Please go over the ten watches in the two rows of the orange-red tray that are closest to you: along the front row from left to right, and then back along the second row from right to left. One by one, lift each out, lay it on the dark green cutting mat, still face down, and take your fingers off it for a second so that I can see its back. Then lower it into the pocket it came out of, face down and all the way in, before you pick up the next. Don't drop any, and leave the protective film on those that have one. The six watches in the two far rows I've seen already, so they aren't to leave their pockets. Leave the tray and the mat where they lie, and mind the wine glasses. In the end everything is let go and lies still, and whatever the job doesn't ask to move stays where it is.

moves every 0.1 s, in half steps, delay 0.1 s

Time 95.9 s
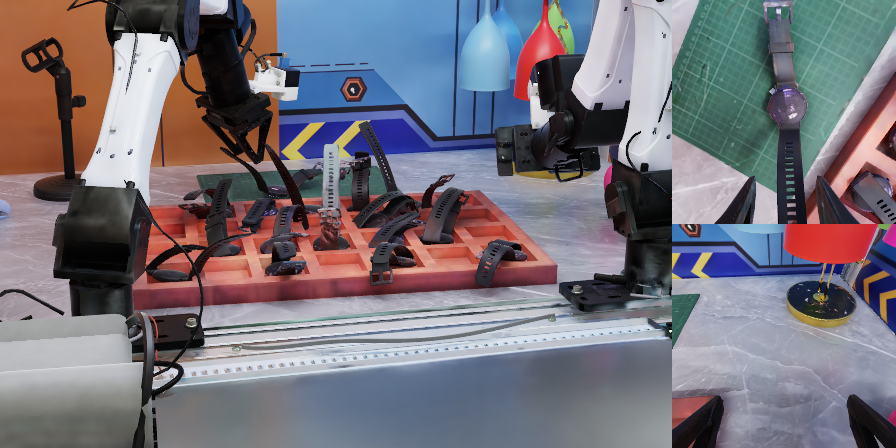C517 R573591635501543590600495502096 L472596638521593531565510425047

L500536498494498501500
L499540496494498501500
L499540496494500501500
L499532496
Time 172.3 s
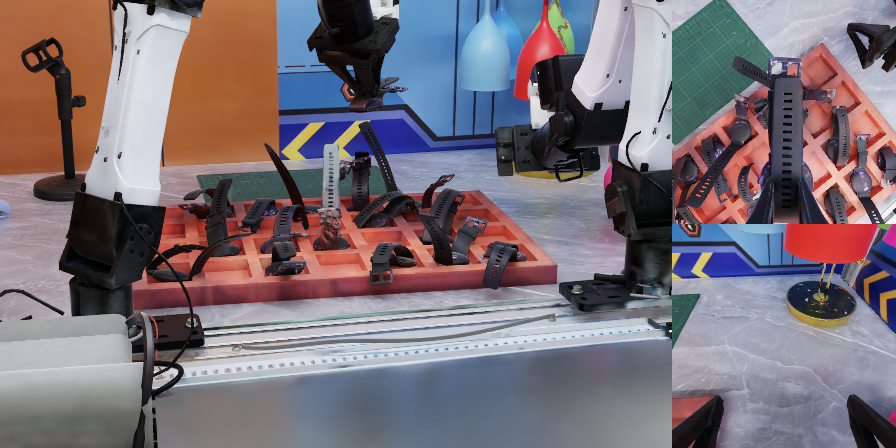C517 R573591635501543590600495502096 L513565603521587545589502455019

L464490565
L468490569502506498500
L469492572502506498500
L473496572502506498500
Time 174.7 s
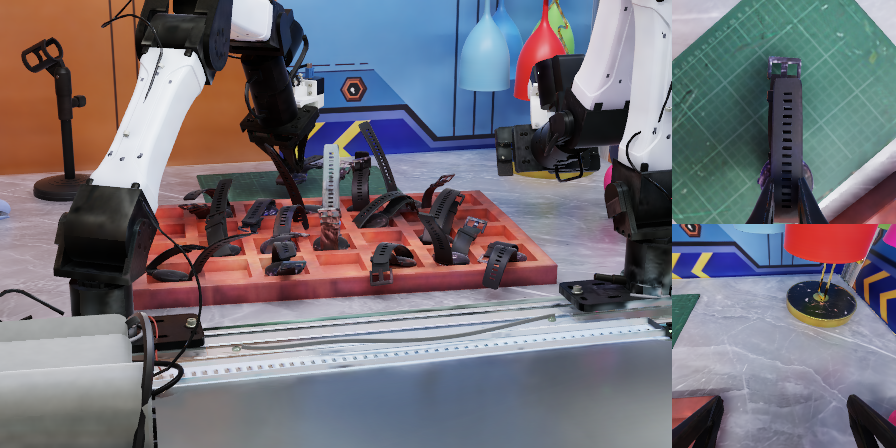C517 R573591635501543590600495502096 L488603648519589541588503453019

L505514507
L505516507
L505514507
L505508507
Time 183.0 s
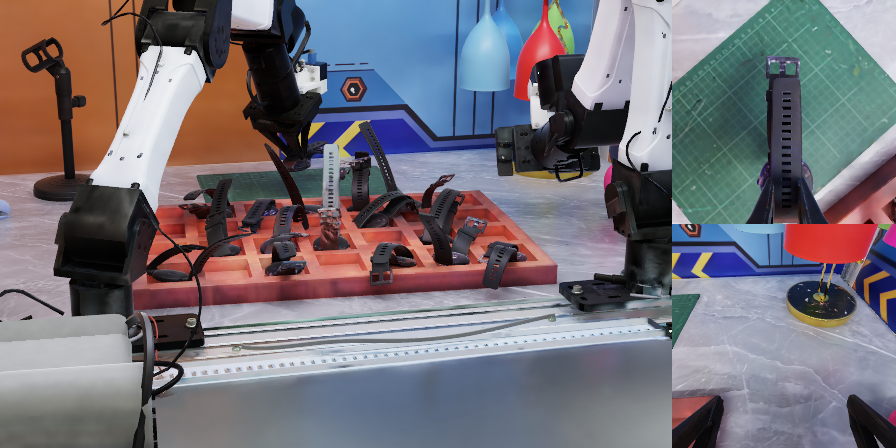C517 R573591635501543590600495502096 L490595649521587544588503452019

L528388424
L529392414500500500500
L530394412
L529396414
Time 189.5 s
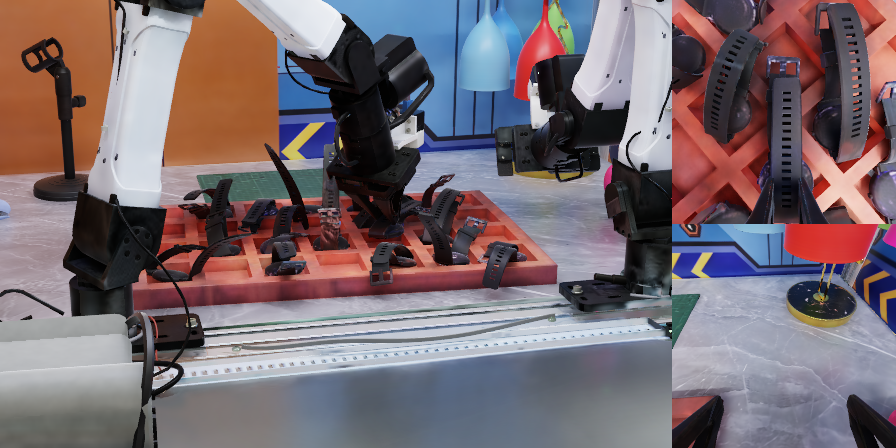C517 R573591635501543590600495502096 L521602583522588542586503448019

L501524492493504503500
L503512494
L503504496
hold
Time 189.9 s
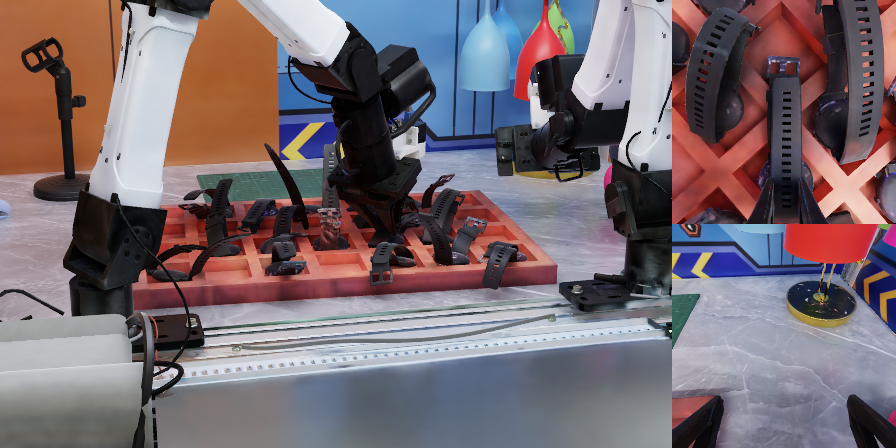C517 R573591635501543590600495502096 L521605582522590539585502448019

hold
hold
hold
L500502500500500502527
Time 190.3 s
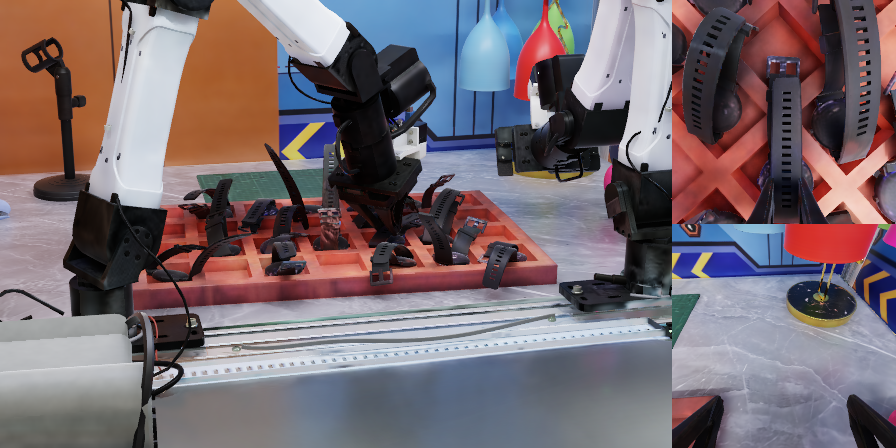C517 R573591635501543590600495502096 L521605582522590539585502447019

L498500500500500500527
L498500500500500500516
hold
hold
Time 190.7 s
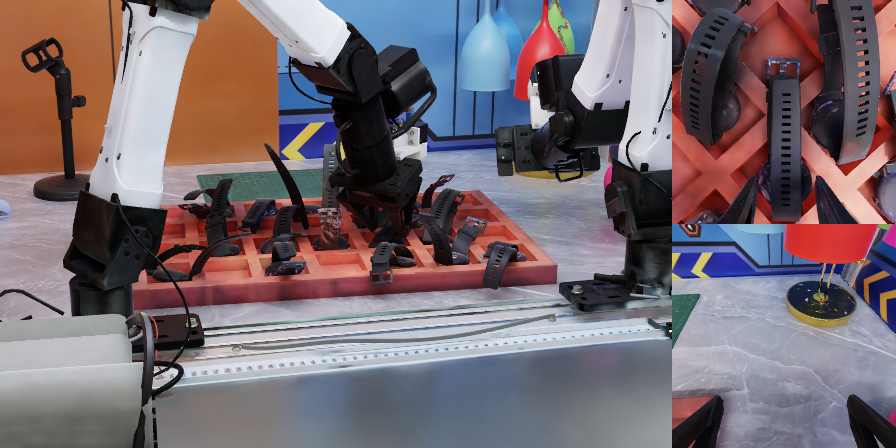C517 R573591635501543590600495502096 L521605582522590539585502447045

hold
L503460505505500495500
L510418510510500490500
L495382495510488492500
L481352482510478492500
L461354469509462495500
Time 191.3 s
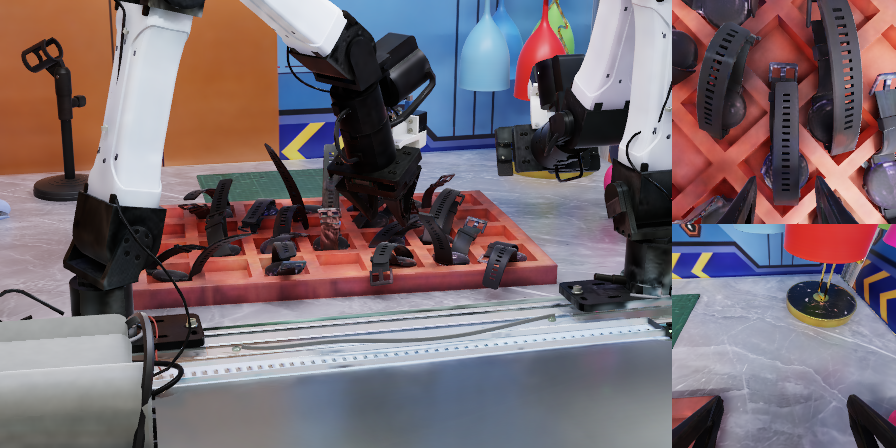C517 R573591635501543590600495502096 L521598582523589540585502447045

L440376459506450501500
L423420454501442506500
L411450452498440510500
L412480456498444512500
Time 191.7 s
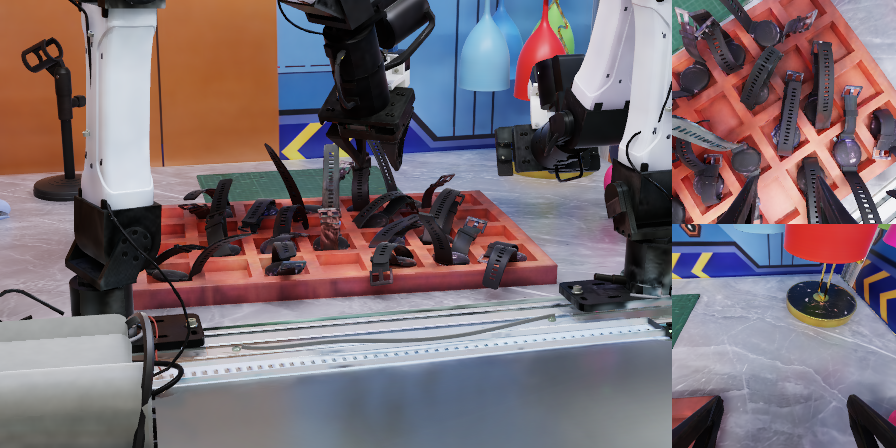C517 R573591635501543590600495502096 L516581576517587547593502463045

L419496462500450510500
L427510467500458510500
L443518478500468510500
L461516491503476507500
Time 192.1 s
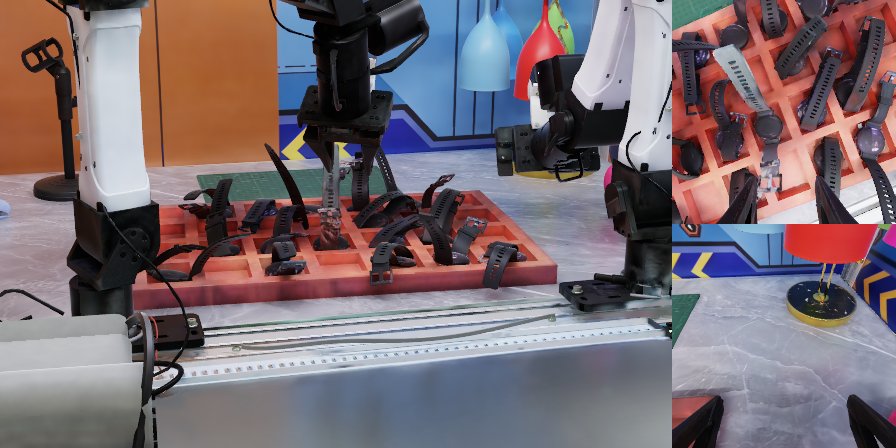C517 R573591635501543590600495502096 L506582570503588547598506482045

L472512499506480503500
L479510502506484503500
L485504503508488501500
L489502506508490501500
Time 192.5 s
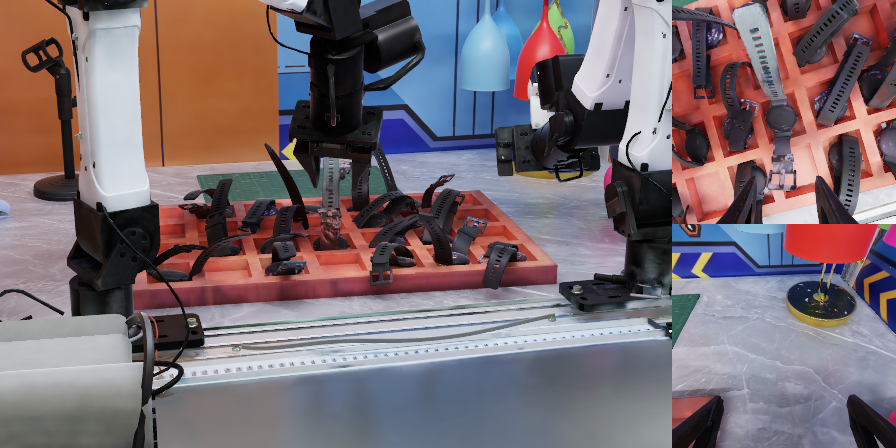C517 R573591635501543590600495502096 L503586569498589546599508489045

L491508506506492503500
L490508508504492503500
L490510508504492503500
L489508506503492505500
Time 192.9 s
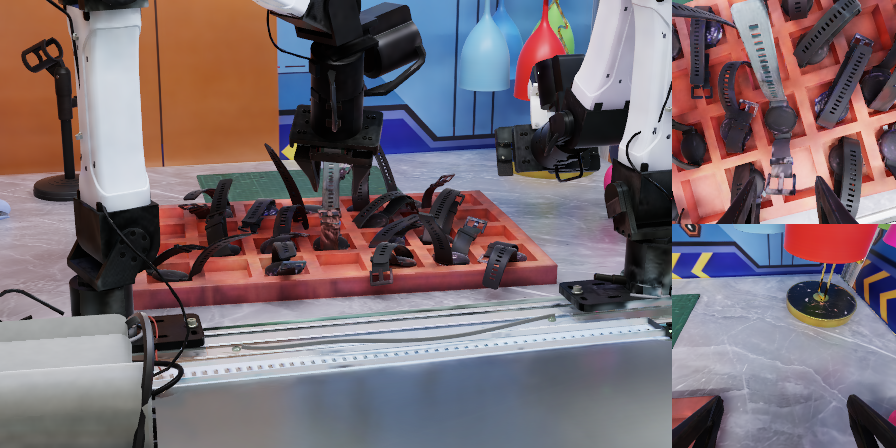C517 R573591635501543590600495502096 L503587569498588547599508489045

L489504504503494505500
L489500506504494503500
L489498506504494503500
L487498506504494503500
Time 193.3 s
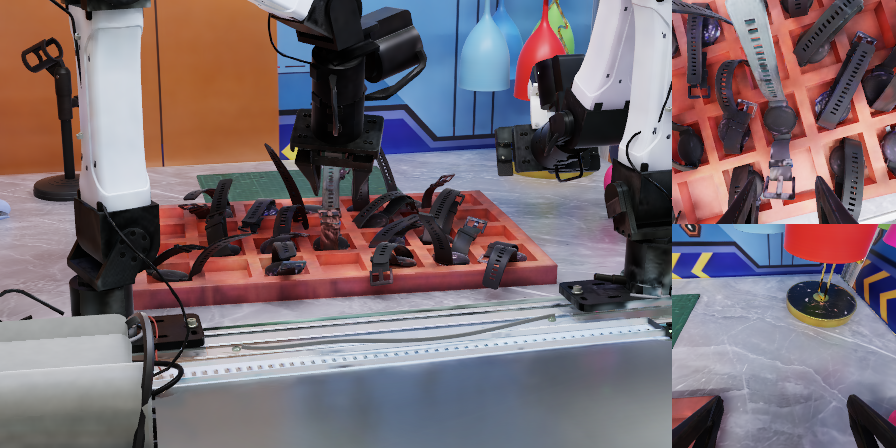C517 R573591635501543590600495502096 L503589569497589546599508490045

L489498504504494503500
L489498504504494503500
L491498503504496503500
L494498501
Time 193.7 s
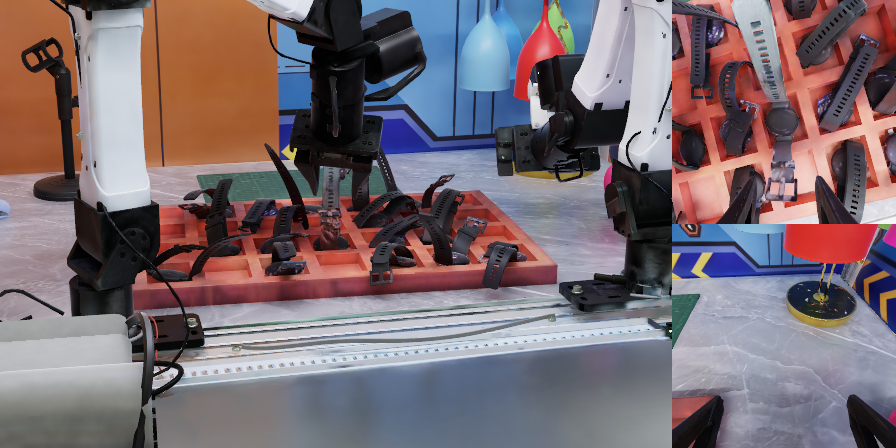C517 R573591635501543590600495502096 L503588570496588547599509491045

L494498499
L496498499
hold
hold
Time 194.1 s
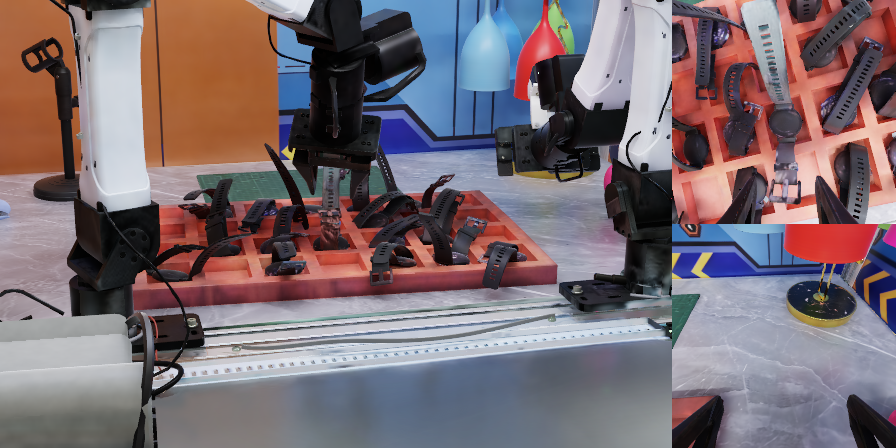C517 R573591635501543590600495502096 L502588570495587548599510492045

hold
hold
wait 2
L498522502
L497542506
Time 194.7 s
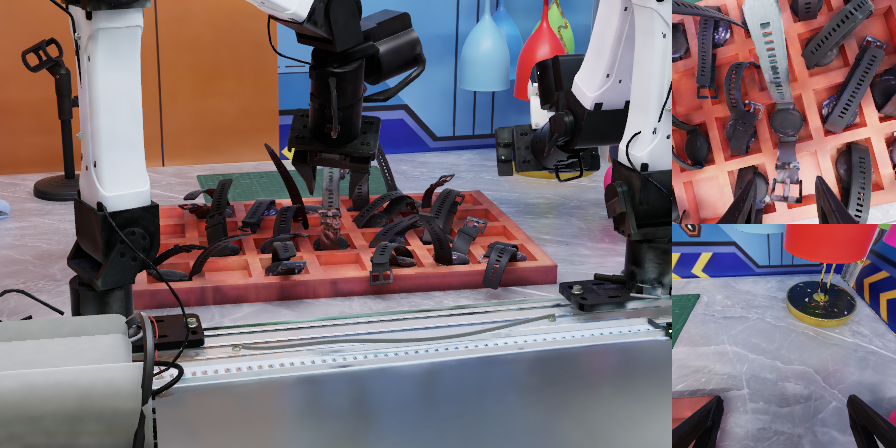C517 R573591635501543590600495502096 L501589570495588548599510492045

L499540506
L506536513
L511534520
L509540520
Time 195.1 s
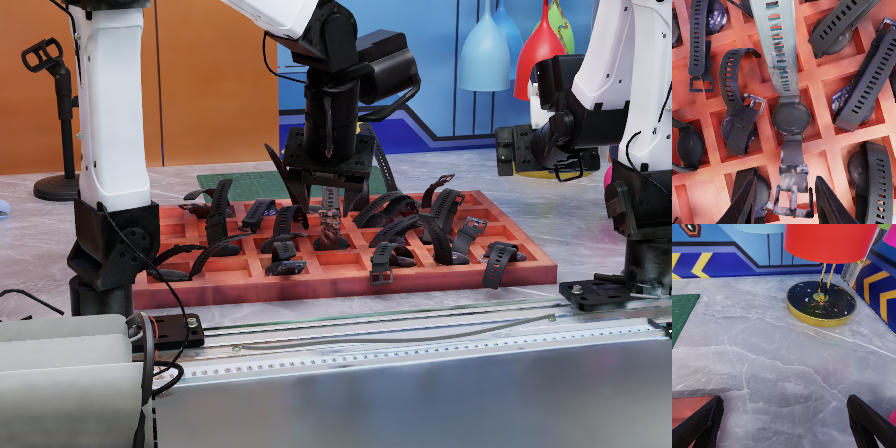C517 R573591635501543590600495502096 L500595569494588548599511492045

L507532516
L509526516
L509522516
L507526516
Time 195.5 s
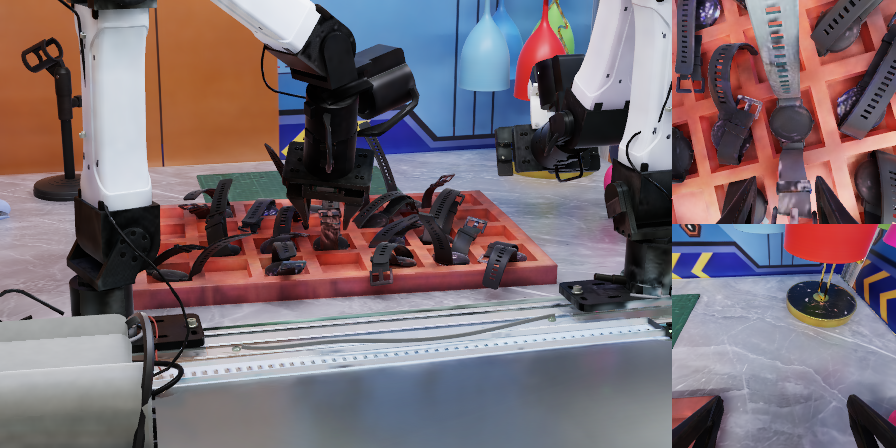C517 R573591635501543590600495502096 L500599570494587548599510493045

L506526511
L506526511
L506524511
L504522511
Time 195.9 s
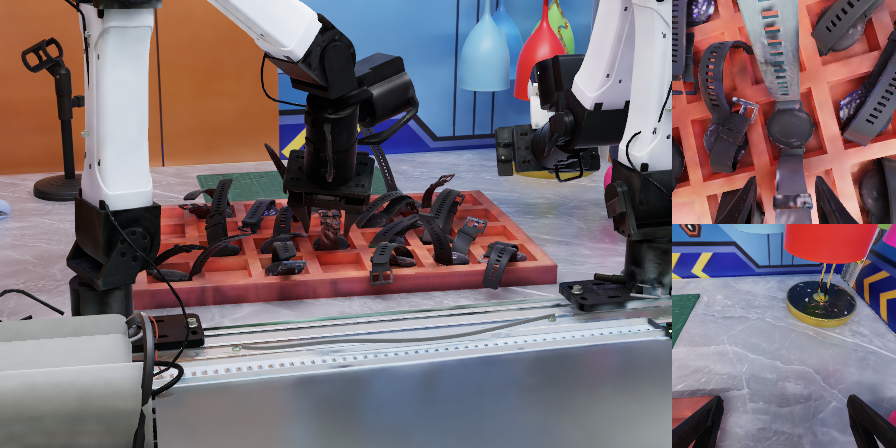C517 R573591635501543590600495502096 L500601571494587548599510493045

L504516511
L505512509
L507510507
L505510507
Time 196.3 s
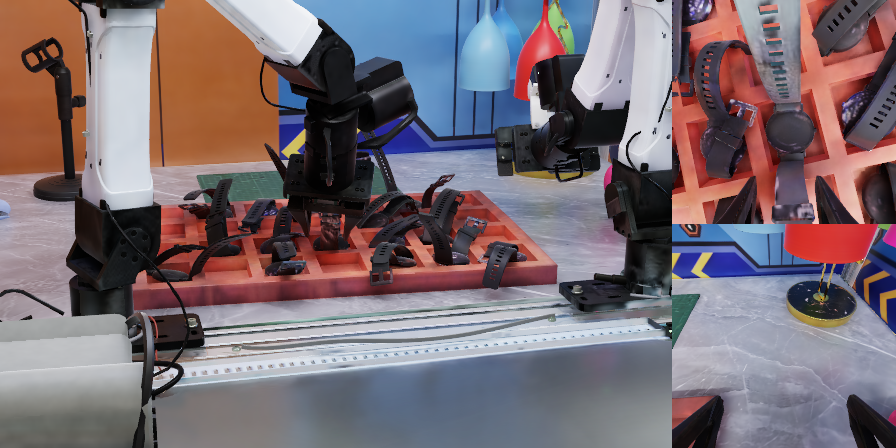C517 R573591635501543590600495502096 L500602572495587549599510493045

L505512505
L503508505
L504504503
L504502501
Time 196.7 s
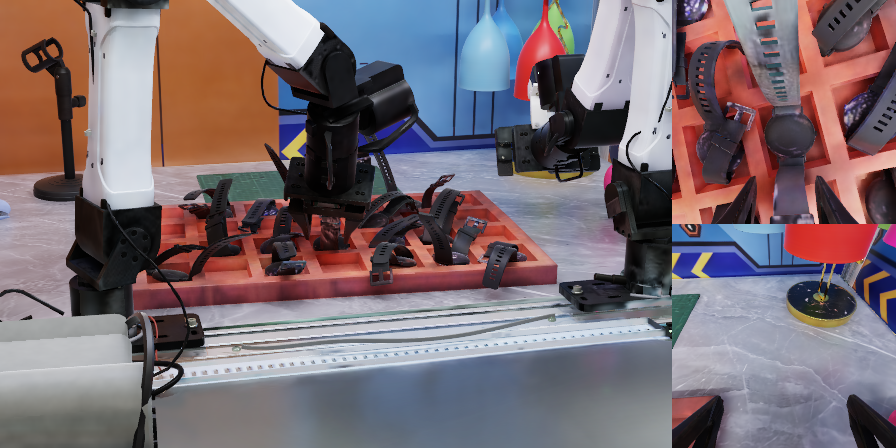C517 R573591635501543590600495502096 L500604572494587549599510493045

hold
hold
hold
hold
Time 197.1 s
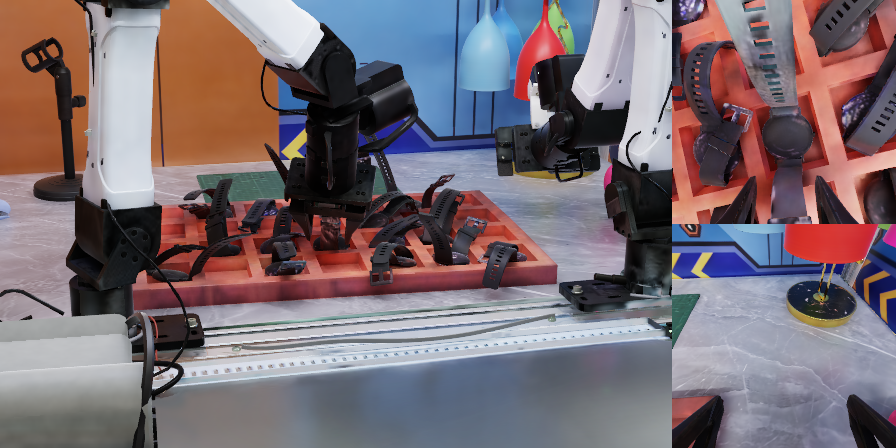C517 R573591635501543590600495502096 L501604572495587548599510492045

hold
L500500500500500500469
L500500500500500500469
L500500500500500500484
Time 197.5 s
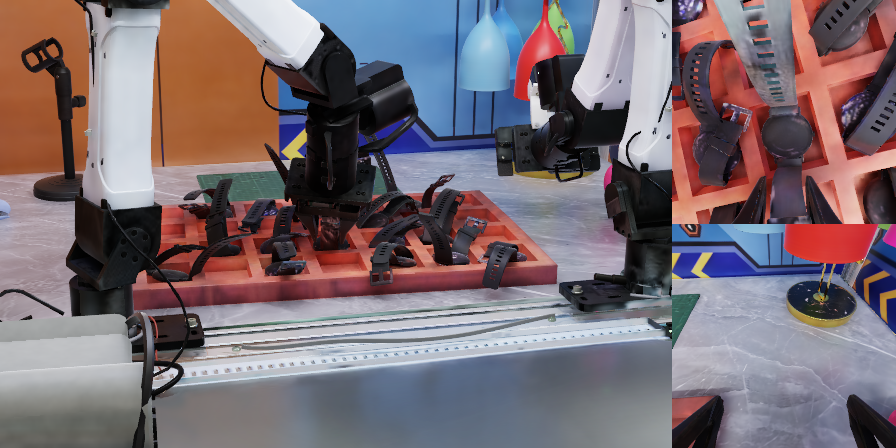C517 R573591635501543590600495502096 L501604572495588548599510492025

hold
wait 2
L509458506503500494506
L516416511508500489500
L510380526508500489500
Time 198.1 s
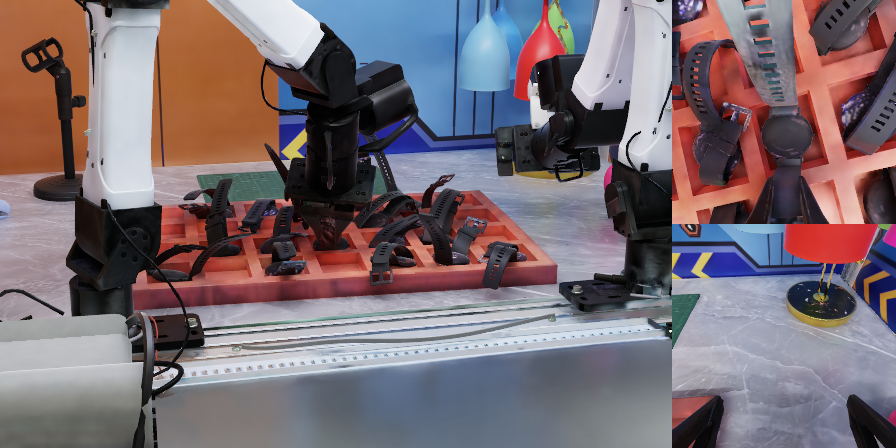C517 R573591635501543590600495502096 L501603572495588548599510492020

L499352540510500490500
L482360558505500497500
L467384561499500506500
L463412561494504509500
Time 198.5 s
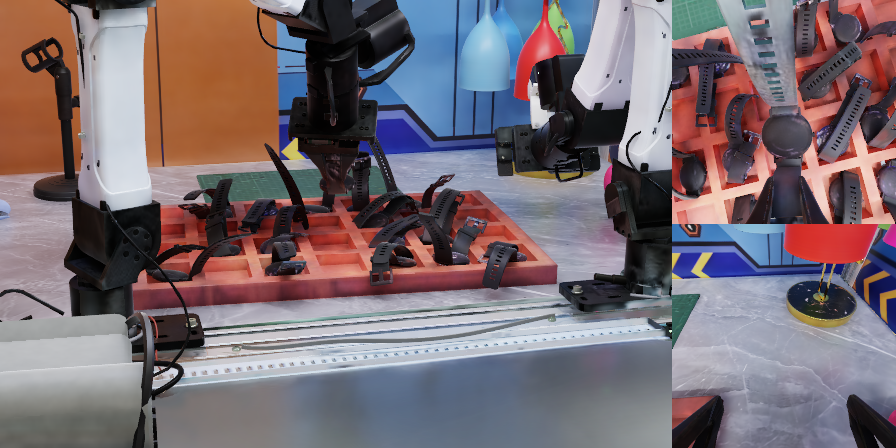C517 R573591635501543590600495502096 L502583581500586552600504494020

L465432559492506511500
L470452558492506511500
L474456558495506507500
L477462563497508504500
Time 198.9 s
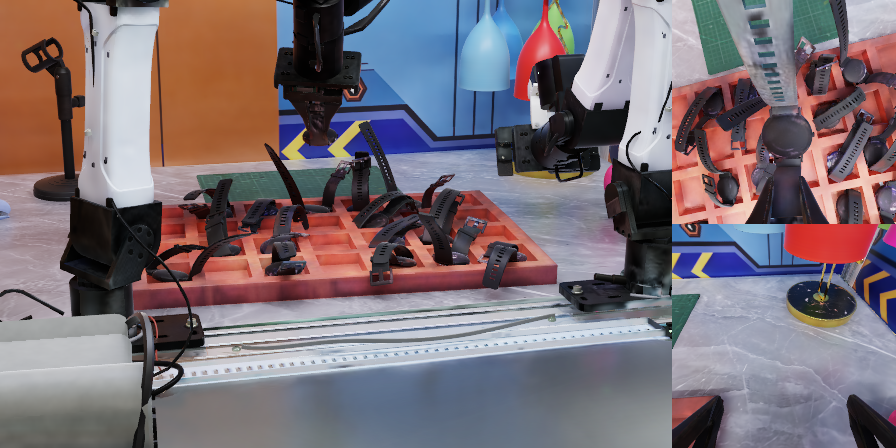C517 R573591635501543590600495502096 L496573593496587550600507495020

L478466569498508502500
L481478576500506500500
L484486578502506500500
L487496577504506499500
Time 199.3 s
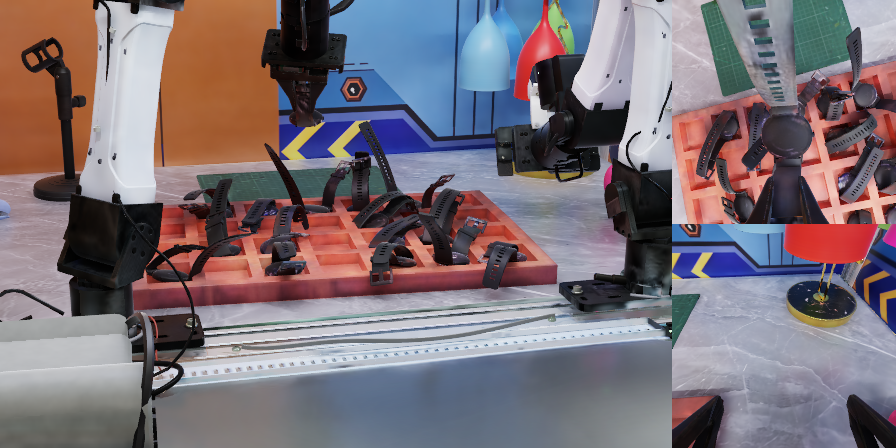C517 R573591635501543590600495502096 L492570605495587548600508495020

L488498581504506499500
L489502583507506497500
L490504590509506495500
L491512586509506495500
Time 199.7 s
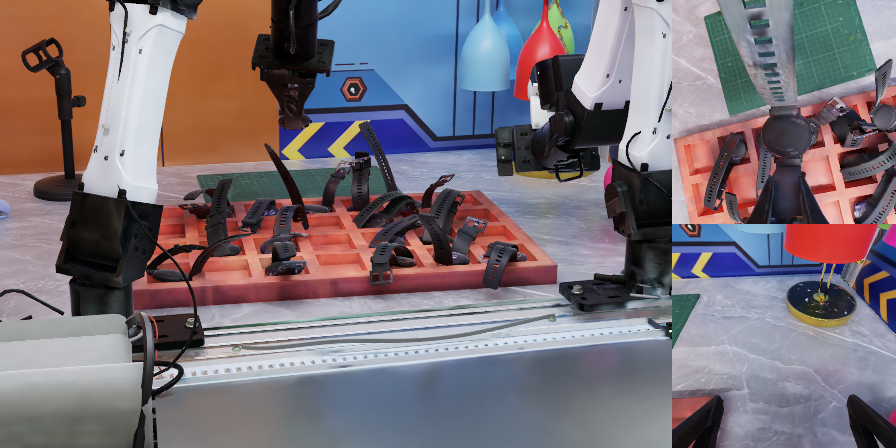C517 R573591635501543590600495502096 L488574617494588546599510495020

L493514586509506495500
L495518586511506496500
L495520586511506494500
L495522584511504494500
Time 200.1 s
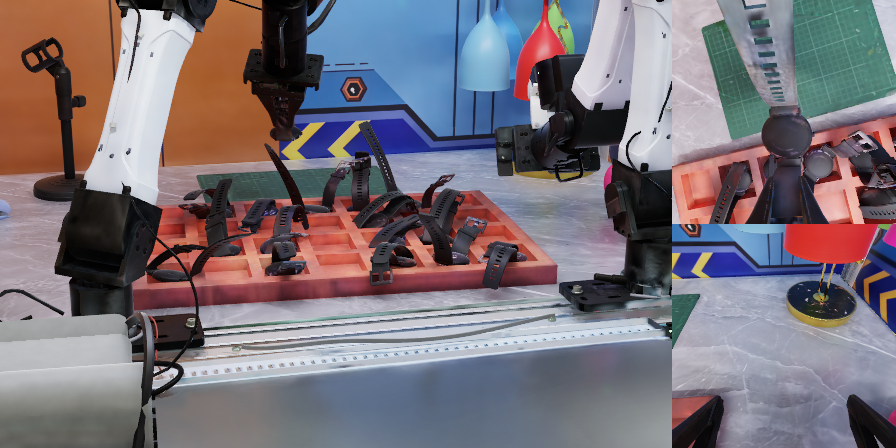C517 R573591635501543590600495502096 L484581628494589546599510494020

L495524586511504494500
L495526584511504496500
L496530581511504496500
L497536564511504496500
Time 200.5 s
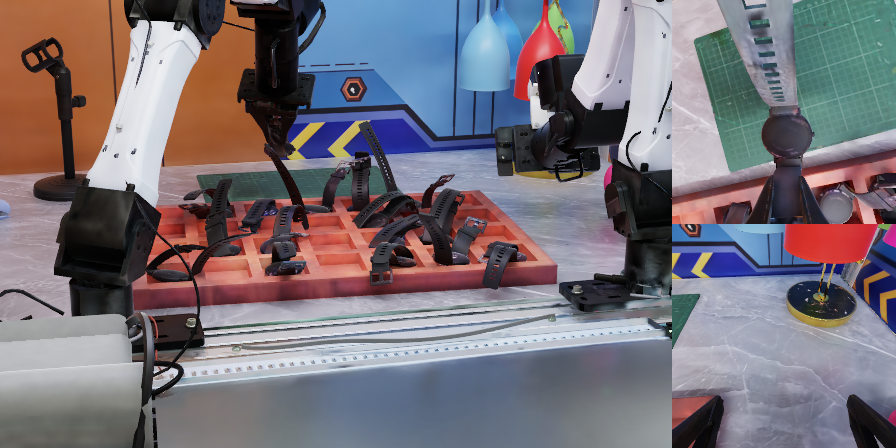C517 R573591635501543590600495502096 L481590639495589545599509494020

L500534549509504495500
L504526537509504497500
L506524525507502497500
L505524517
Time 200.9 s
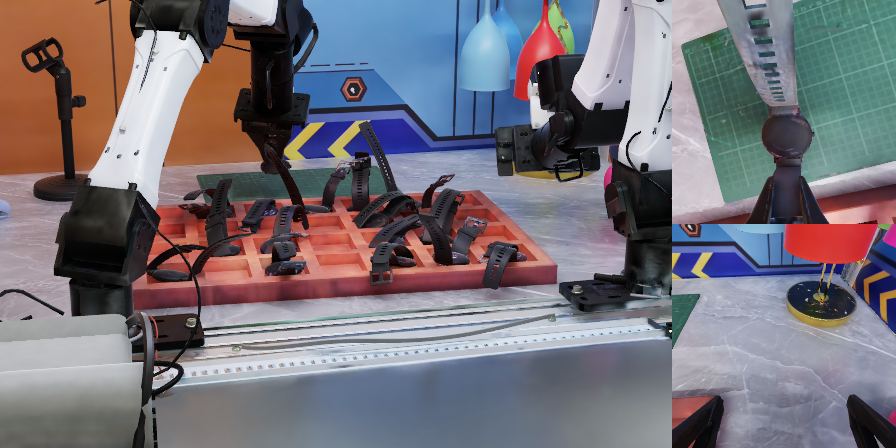C517 R573591635501543590600495502096 L480597644495589546599509493020

L504522511504502499500
L503522509
L503516509502500498500
L503516509
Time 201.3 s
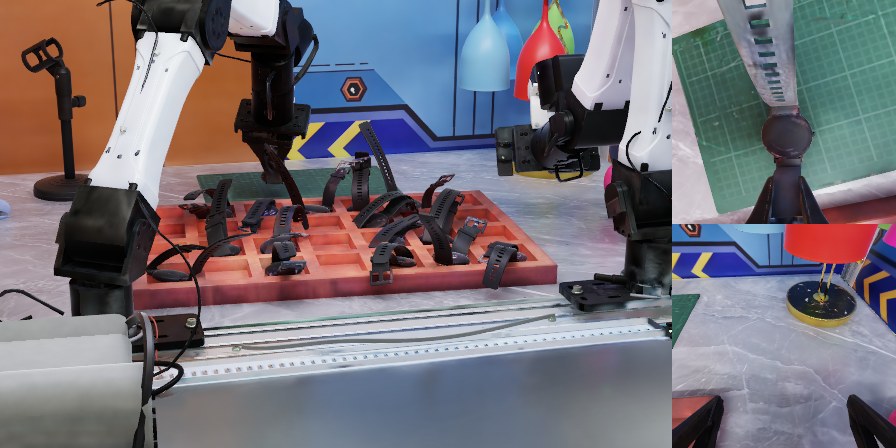C517 R573591635501543590600495502096 L480601644495589546599510492020

L502518511
L503520509
L503518509
L503512509
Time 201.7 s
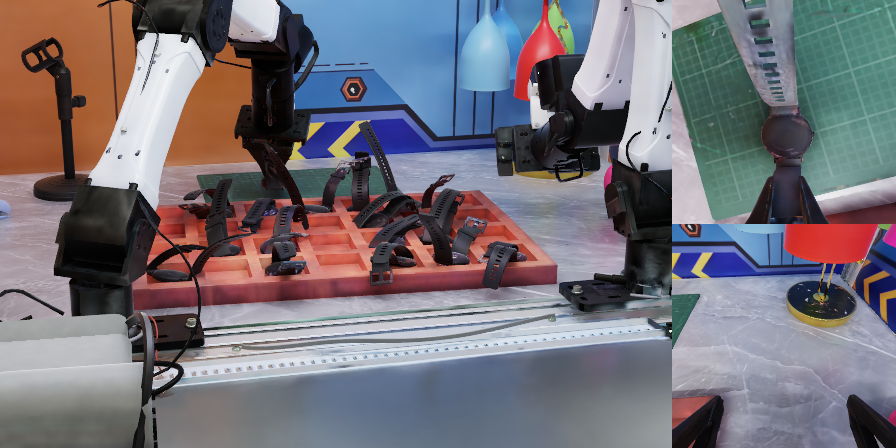C517 R573591635501543590600495502096 L479603644495589545599510492020

L504506511
L504502511
L502502511
L503502509
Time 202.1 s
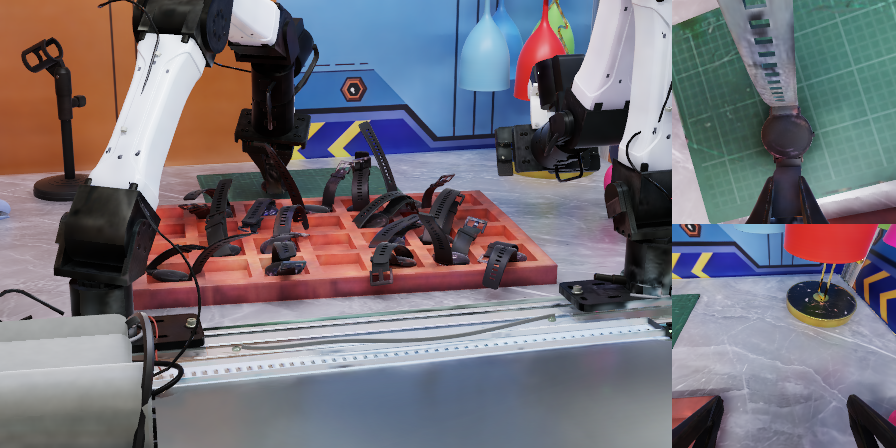C517 R573591635501543590600495502096 L480604644495589545599510492020

L503502509
L503502507
L501502504
hold
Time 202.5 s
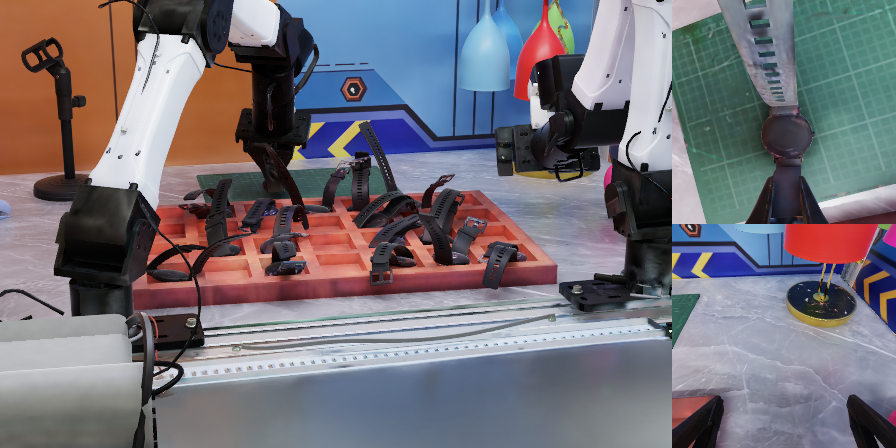C517 R573591635501543590600495502096 L480604645495588547599509492020

hold
hold
hold
L500500500500500500527
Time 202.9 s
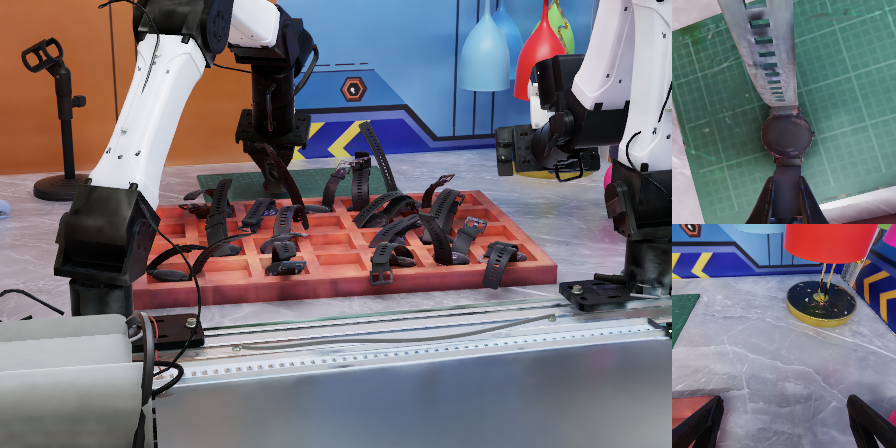C517 R573591635501543590600495502096 L480604646496588547599509492020

L500500500500500500527
L500500498500500500516
hold
hold
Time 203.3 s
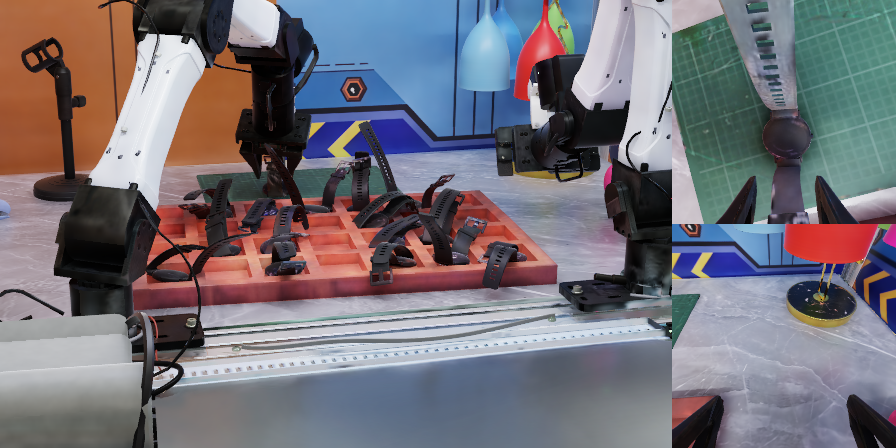C517 R573591635501543590600495502096 L480604646496588547599509492046

hold
L503464507507500497515
L504430513513500496515
L501396504515500495522
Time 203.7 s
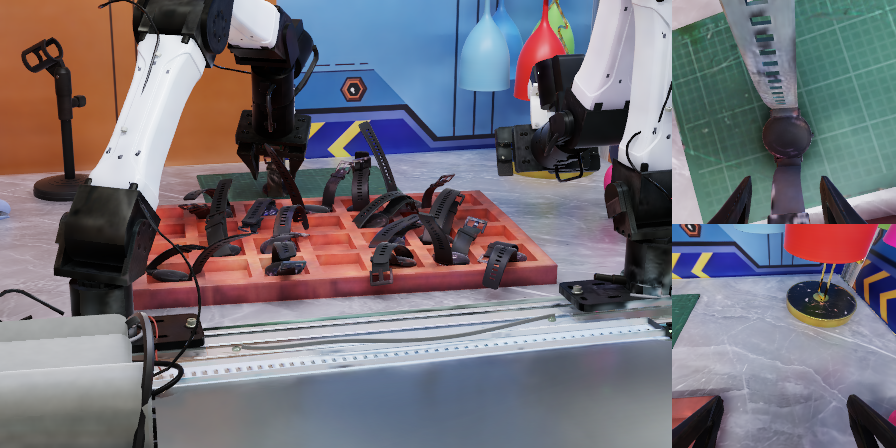C517 R573591635501543590600495502096 L480605646496588547599509492057

L499364496515500495515
L498348489515500495508
L496346487515500495500
L497406491511500498500
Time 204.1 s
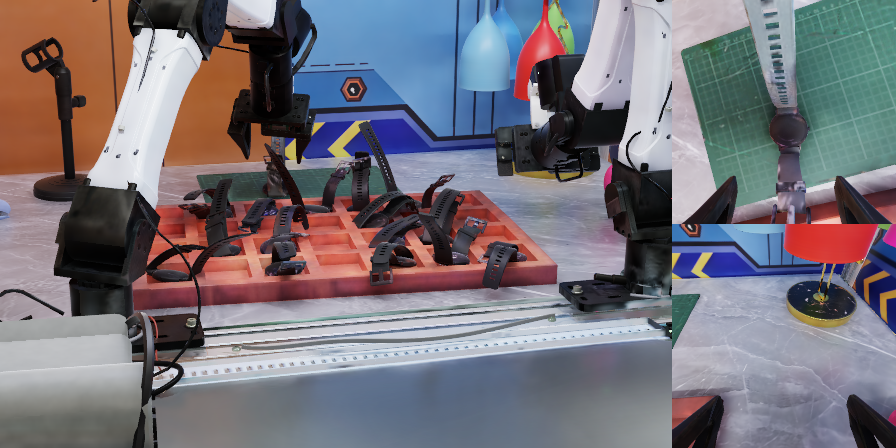C517 R573591635501543590600495502096 L480594645497587549599508493075

L499468496502500498500
L498522498496500501500
L500548500493500503500
L500550500493500503500
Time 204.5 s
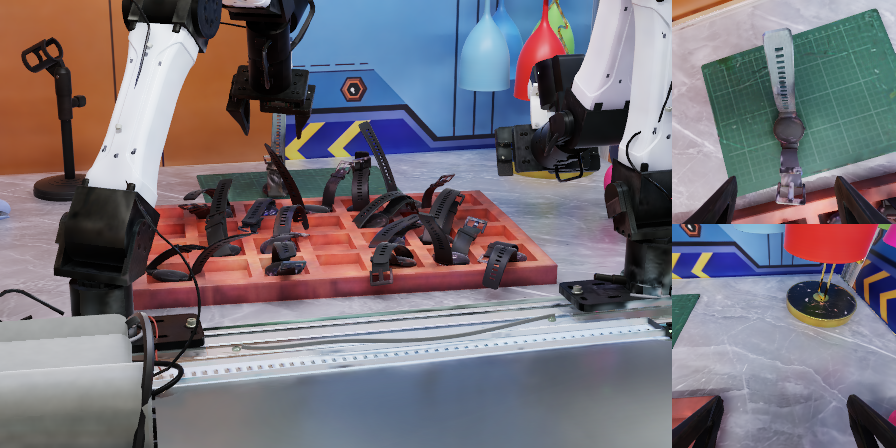C517 R573591635501543590600495502096 L480588645497586552599507493075

L500560500493500503486
L500550502496500501486
L501542506498500502492
L503530509
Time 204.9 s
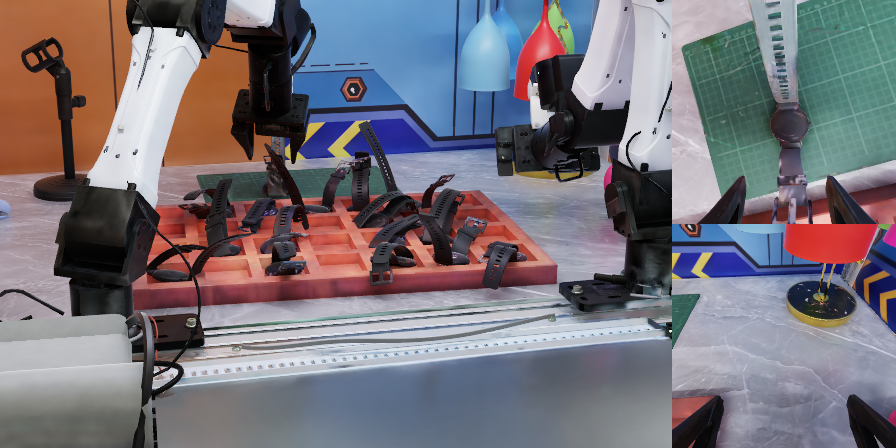C517 R573591635501543590600495502096 L479597644496588547599508492062

L503526509500500500485
L501522506500500500485
L501522506500500500492
L501524504
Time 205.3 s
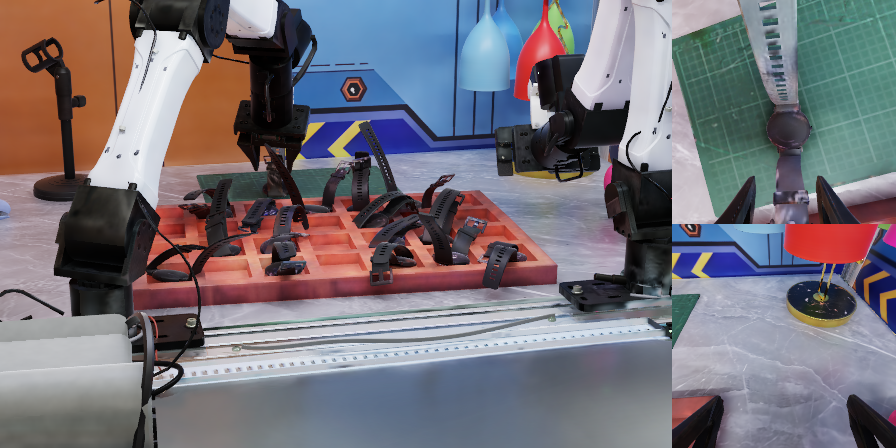C517 R573591635501543590600495502096 L480601645496588547599509492047

L502520502
L501520504
L501518506
L501518506
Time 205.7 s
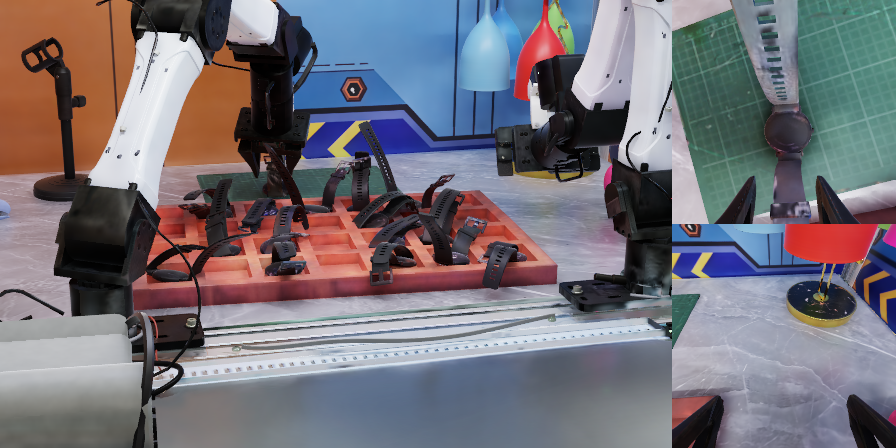C517 R573591635501543590600495502096 L480604645496588547599509492047

L501514504
L502510502
L502506502
L500506500
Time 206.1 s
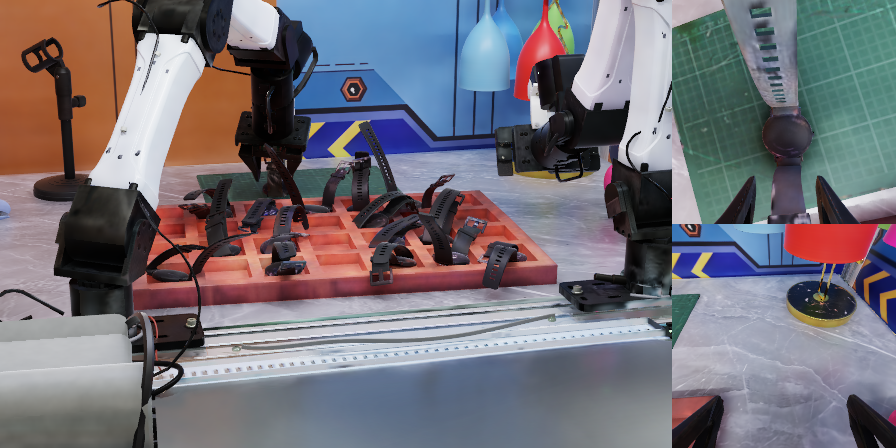C517 R573591635501543590600495502096 L480605645496588547599509492047

L500506500
L500506500
L500504500
hold
hold
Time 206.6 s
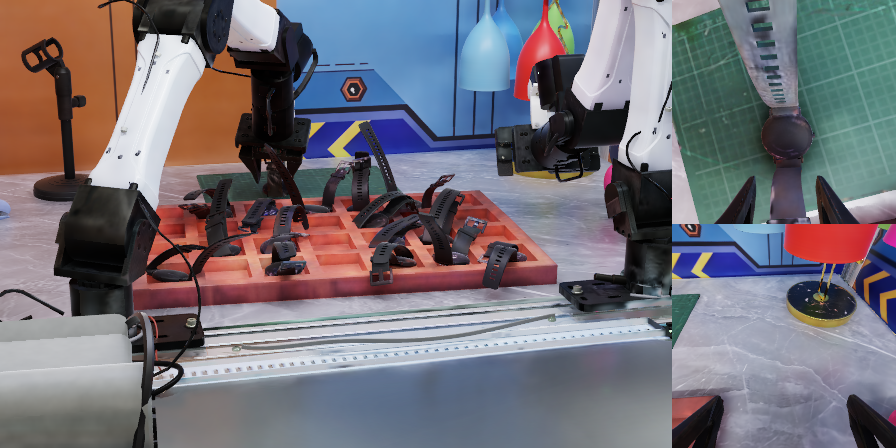C517 R573591635501543590600495502096 L480606645496588547599509492047

hold
hold
L500498500500500500468
L500500500500500500468
L500498500500500500484
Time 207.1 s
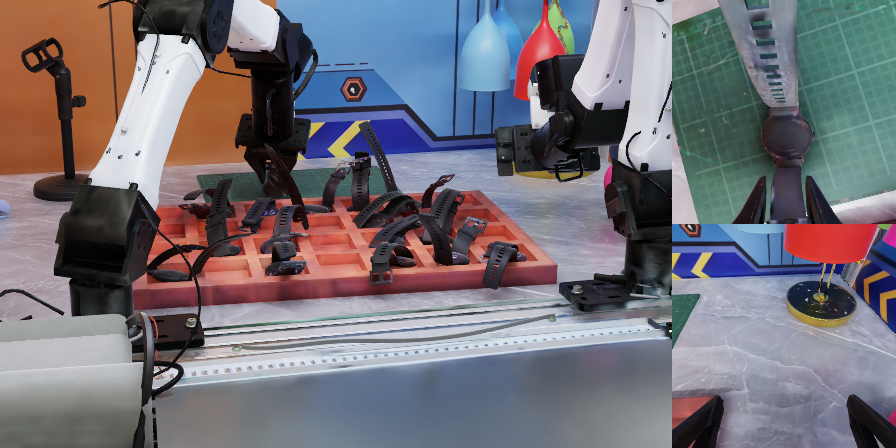C517 R573591635501543590600495502096 L480606645496588547599509492025

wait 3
L507456507507502497506
L514412515515502495500
L521378498515504495500
L526348480515504495500
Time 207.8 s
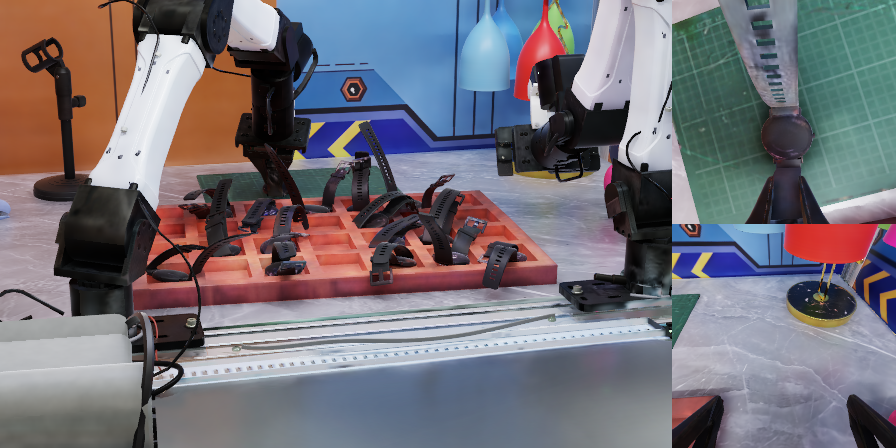C517 R573591635501543590600495502096 L480605645496588547599509492020

L524360480515504497500
L523372461513502496500
L526398442507502497500
L524416421
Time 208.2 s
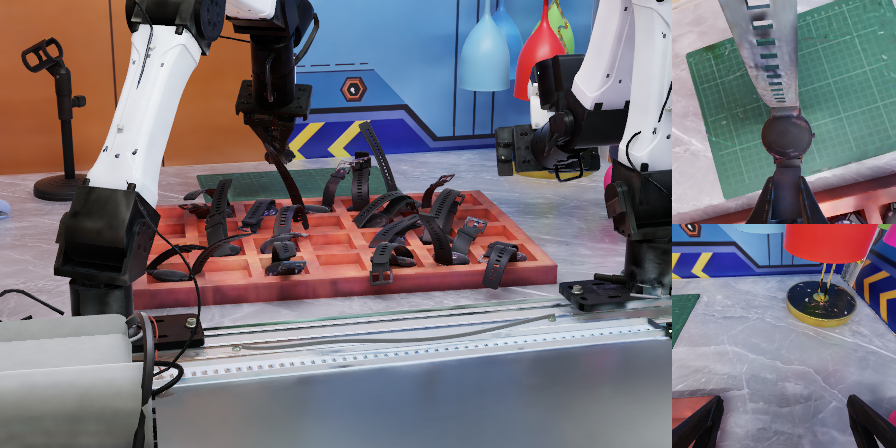C517 R573591635501543590600495502096 L481592642498587549599507491020

L522424410500500502500
L521422412
L519418416506496501500
L519418416506496499500
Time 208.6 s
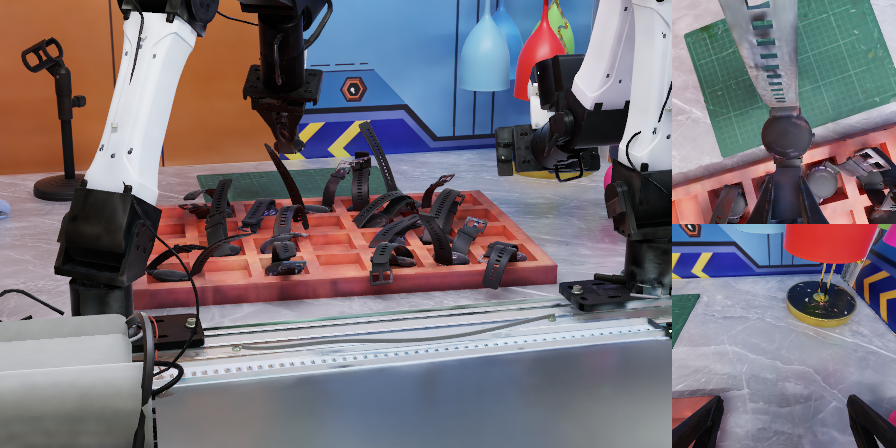C517 R573591635501543590600495502096 L486585630498588547599508489020

L517422414506494499500
L518430412506494501500
L516438409506494501500
L516446407506494501500
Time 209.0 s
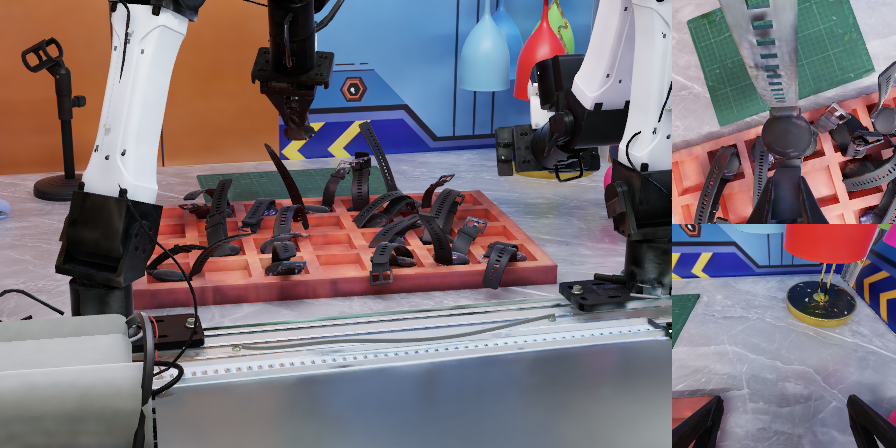C517 R573591635501543590600495502096 L490577617499588547599507489020

L514450407506494501500
L512456407506494501500
L512462407506494499500
L512480411506492499500
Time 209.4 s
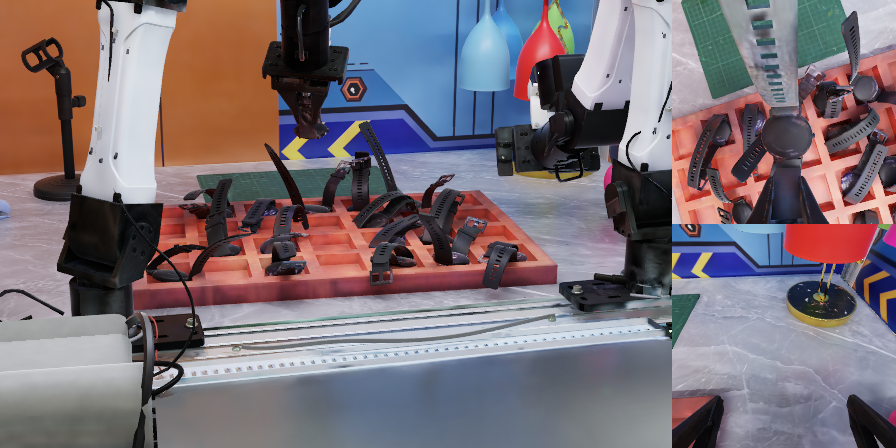C517 R573591635501543590600495502096 L494574603498589546599508489020

L513494415508492499500
L513512423508492499500
L516522434511492498500
L515528448513492494500
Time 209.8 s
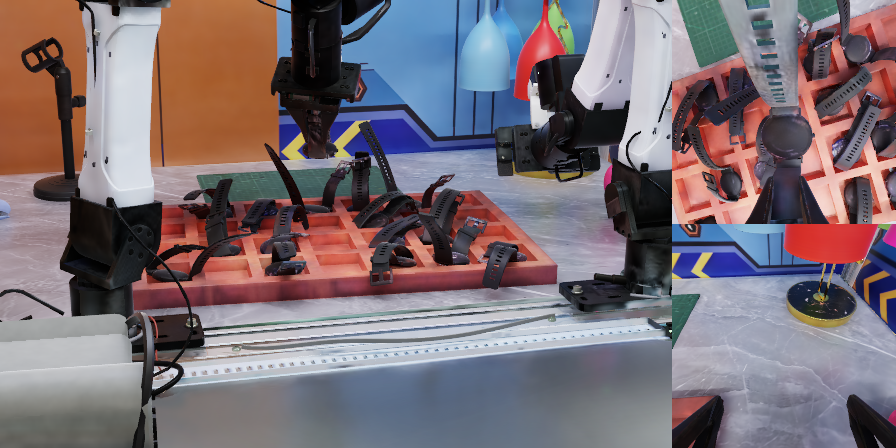C517 R573591635501543590600495502096 L497578588497590544599509488020

L514532456516490493500
L512530466516490493500
L513524474516490493500
L513514486516492493500
